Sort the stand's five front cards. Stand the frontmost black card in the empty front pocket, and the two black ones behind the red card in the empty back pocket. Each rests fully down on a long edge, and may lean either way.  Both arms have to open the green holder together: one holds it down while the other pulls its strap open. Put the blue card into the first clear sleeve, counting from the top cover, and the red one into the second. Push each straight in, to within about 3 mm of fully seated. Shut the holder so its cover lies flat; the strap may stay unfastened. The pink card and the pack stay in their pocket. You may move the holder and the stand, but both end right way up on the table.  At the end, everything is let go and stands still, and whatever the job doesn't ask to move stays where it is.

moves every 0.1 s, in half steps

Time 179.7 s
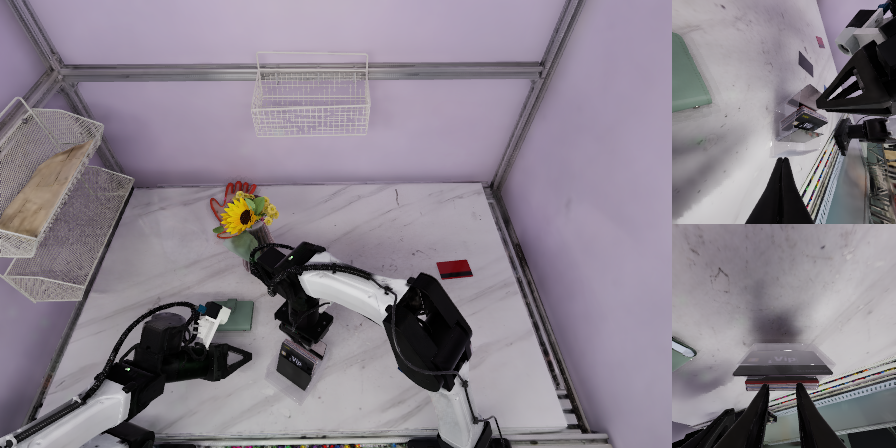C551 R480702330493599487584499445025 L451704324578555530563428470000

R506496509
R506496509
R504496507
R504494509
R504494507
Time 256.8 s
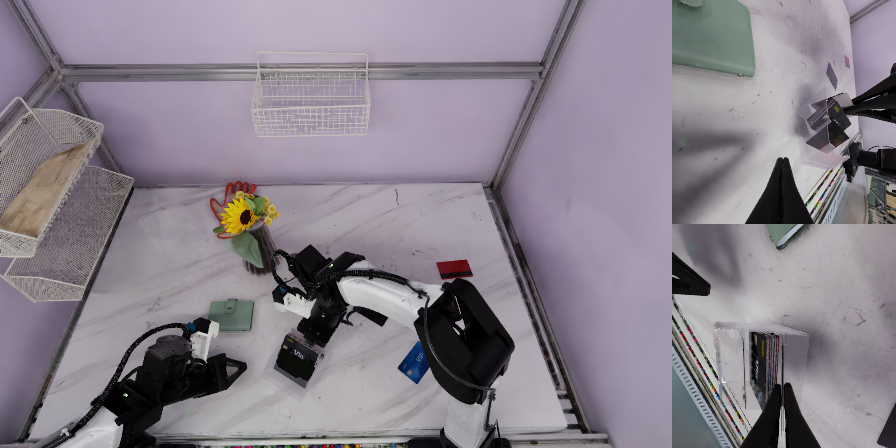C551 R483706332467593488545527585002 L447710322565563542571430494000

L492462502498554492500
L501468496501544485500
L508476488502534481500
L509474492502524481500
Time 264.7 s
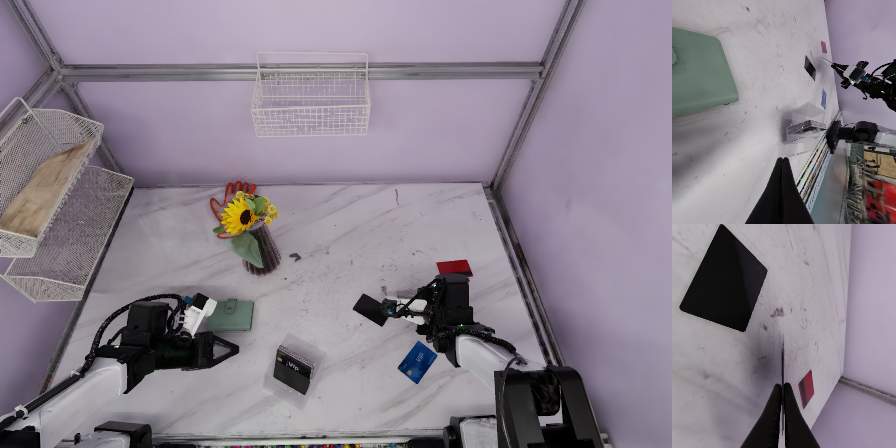C551 R546710360483569570512431571001 L444703327580555526560422481000

R512500546543488489499
R502484549545490492499
R503488542540492493499
R506490536534494495499
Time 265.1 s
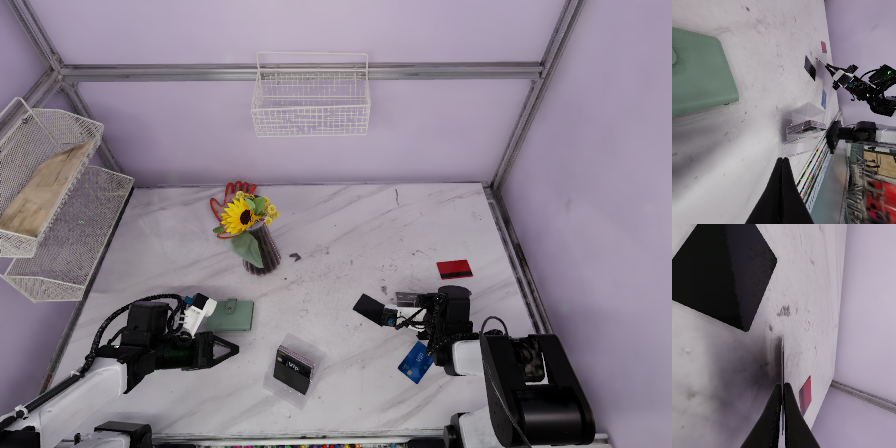C551 R546714363481561577506422563001 L444703327580555526560422481000

R507482533528498496499
R508486527522500495499
R507492523518500496499
R508500519514500497499
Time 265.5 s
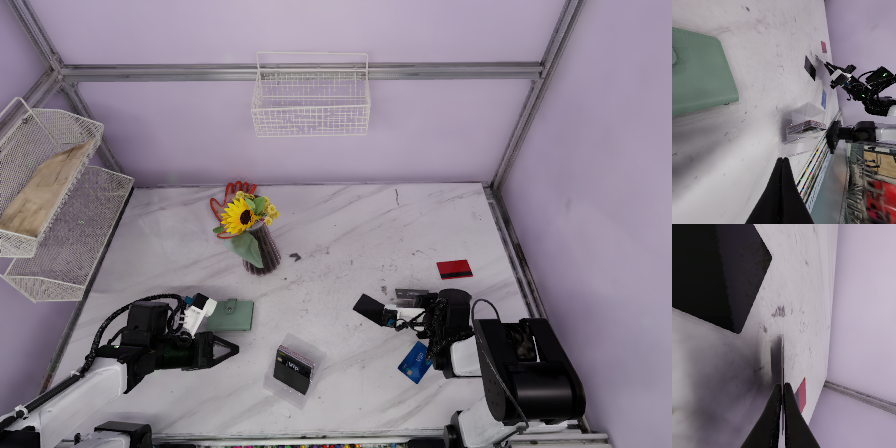C551 R546715365480556581505418557001 L444703327580555526560422481000

R508502517512500497499
R507502515510502498499
R508506510507502496499
R508504509505502497499
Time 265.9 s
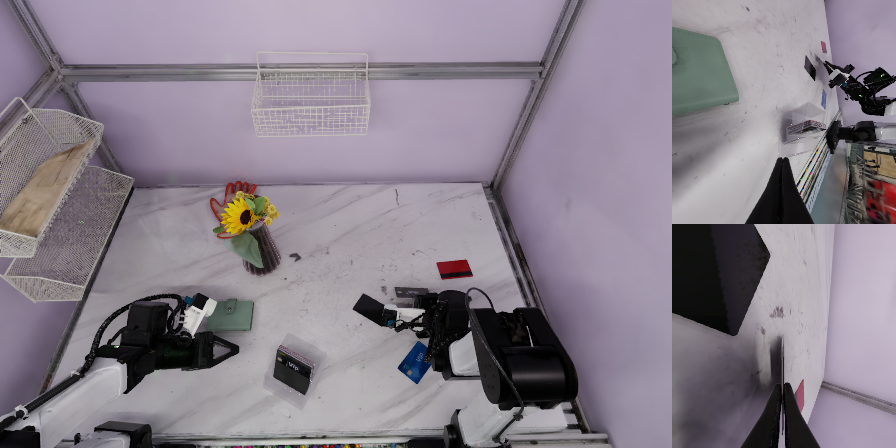C551 R546715366480553582505416555001 L444703327580555526560422481000

R508504507
R508504507
R508504507
R508504507
R508504507
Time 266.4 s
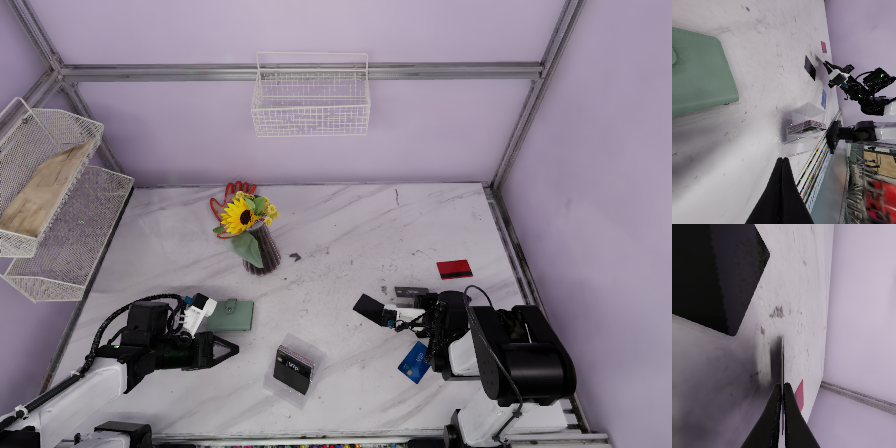C551 R546715366480552583504416554001 L444703327580555526560422481000

R507504505
R507504503
R509502502
R506502501
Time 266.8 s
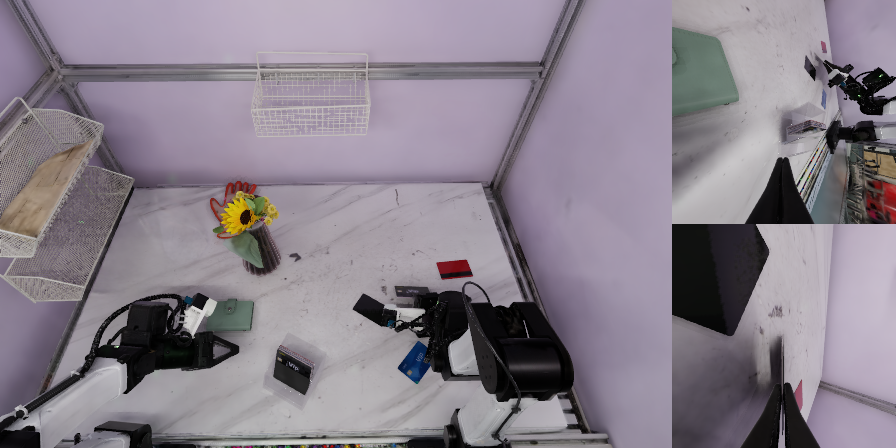C551 R546715366480552583504415553001 L444703327580555526560422481000

R506502501
hold
hold
R502502500498502500514
R502502500498500500506
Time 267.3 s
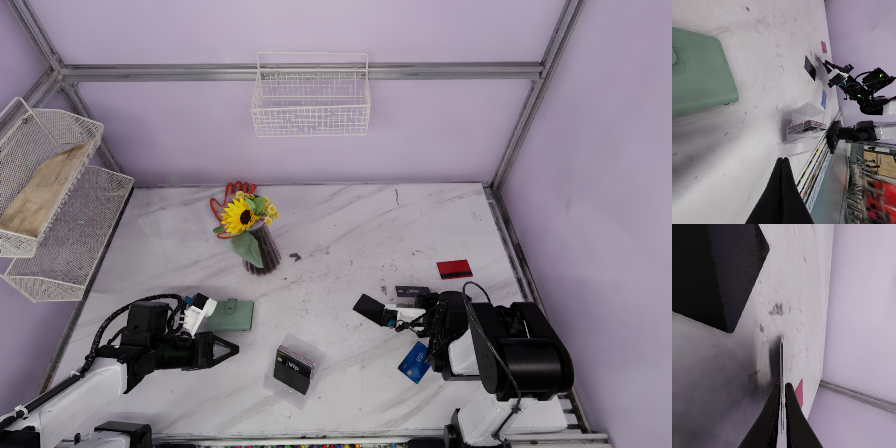C551 R547716366481552583504416554006 L444703327580555526560422481000

hold
R498496502
R495494505502498502505
R495494503502498502505
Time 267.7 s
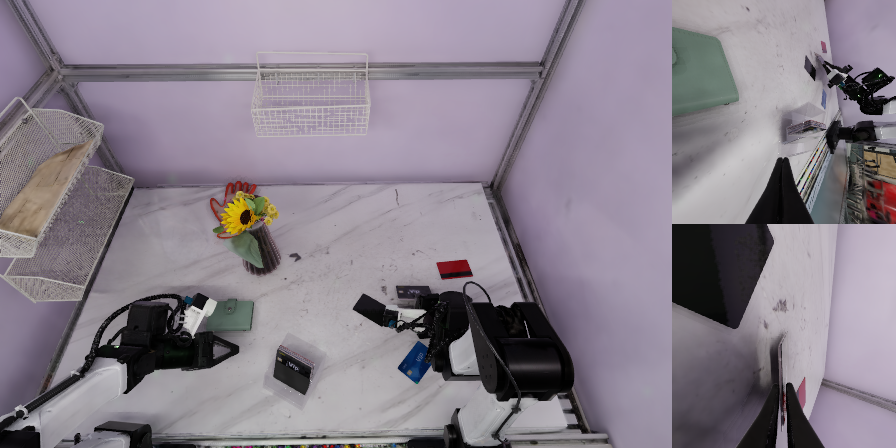C551 R547717366482553583504416555006 L444703327580555526560422481000

R495494497
R494494491
R494494483
R493494477
